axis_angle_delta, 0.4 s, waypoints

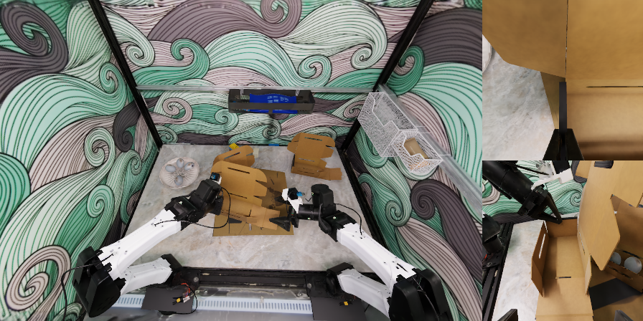R 221 -80 182, 22 90 -37, 96 -27 -8, 92. L 264 157 169, 65 -17 -74, -25 -97 0, 6. Camera -139 30 882, 65 4 -76, 5 -100 -1

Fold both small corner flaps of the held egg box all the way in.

right position: 0.0 0.9 -0.9; rotation: -0.49 -0.81 0.31 3.7; gripper: 9.3
left position: 0.0 0.1 0.0; rotation: 0.06 0.08 1.00 0.3; gripper: 0.0
